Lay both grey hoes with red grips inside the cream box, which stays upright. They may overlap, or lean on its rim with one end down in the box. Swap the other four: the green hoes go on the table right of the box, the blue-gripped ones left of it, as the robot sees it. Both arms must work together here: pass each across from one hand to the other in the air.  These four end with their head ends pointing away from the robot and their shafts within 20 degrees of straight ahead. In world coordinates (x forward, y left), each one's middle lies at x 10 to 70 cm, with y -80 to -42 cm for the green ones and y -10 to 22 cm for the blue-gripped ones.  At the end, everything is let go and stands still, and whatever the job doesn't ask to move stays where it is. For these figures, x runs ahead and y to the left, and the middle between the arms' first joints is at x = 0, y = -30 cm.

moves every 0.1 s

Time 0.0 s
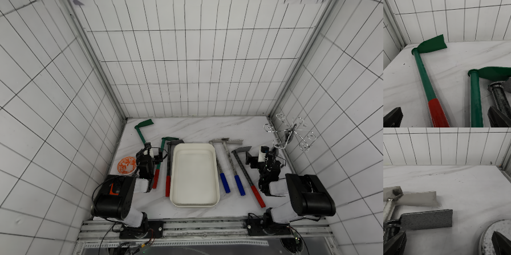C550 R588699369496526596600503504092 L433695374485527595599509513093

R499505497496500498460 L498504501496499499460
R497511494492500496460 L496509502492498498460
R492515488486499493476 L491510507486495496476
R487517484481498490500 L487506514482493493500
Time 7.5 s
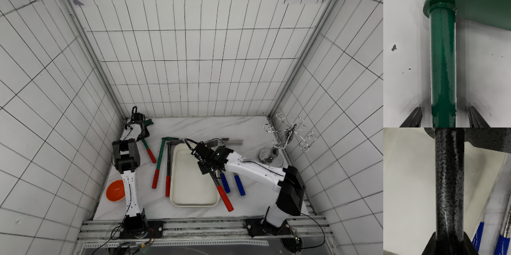C550 R511688342493593537593492536021 L404721415478591535586500552050

R442504476483518505490 L500503497
R456523484484518509490 L500503497
R463537491486515511490 L500503497
R481539498493510508490 L500503497
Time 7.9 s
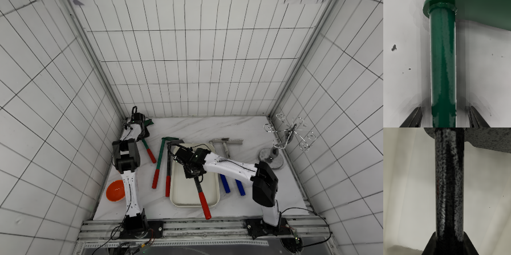C550 R496699336494597523597501523021 L404721415478591535586500551050

R489535503498505505490 L501503497
R496522504501502503490 L500503497
R497510505502501502490 L500503497
R497500505502500502490 L501503497
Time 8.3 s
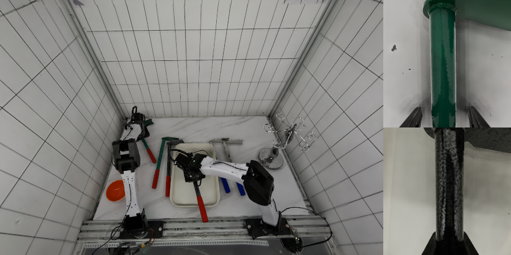C550 R496710335494598520598502520021 L404721415478591535586500551050

R499497504 L501503497
R502501501500500499490 L500503497
R504504499498500498490 L500503497
R505505497497500497490 L500503497
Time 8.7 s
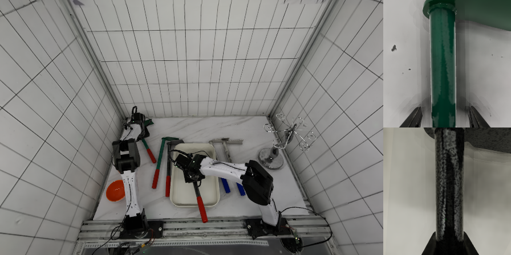C550 R496711335494598520598502520021 L404721415478591535586500551050

R506506496497500497490 L501503497
R506504497498500497490 L500503497
R506503498498500497490 L500503497
R506502500499500497490 L500503497
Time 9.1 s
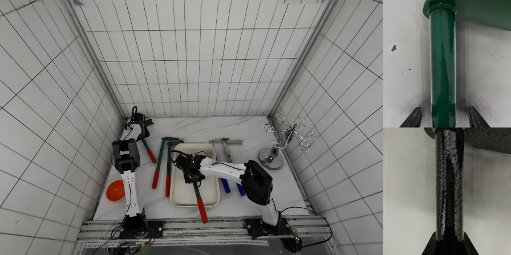C550 R496712334494598517598502521021 L404721415478591535586500551050

R506501500 L501503497
R506501500 L500503497
R506500501 L501503497
R505500501 L500503497
R505500501 L500503497
R503499501 L500503497
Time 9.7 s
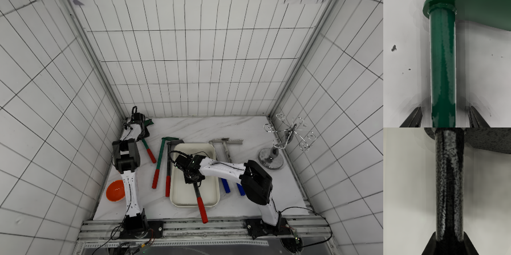C550 R496713334495598517598501521021 L404721415478591535586500551050

R503499501 L501503497
R503499501 L500503497
R503499501 L500503497
L500503497
L501503497
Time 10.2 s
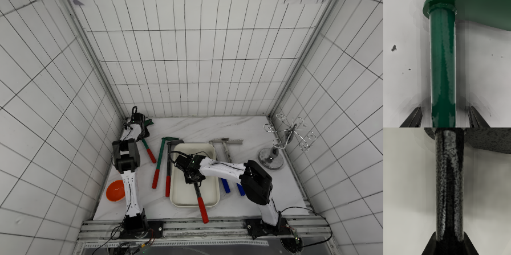C550 R497713334497599517598500521021 L404721415478591535586500551050

L500503497
R498499500 L500503497
R498499500 L501503497
R498499500 L500503497
R498499501 L501503497
R498499501 L500503497
R498496500500500501540 L500503497499500499460
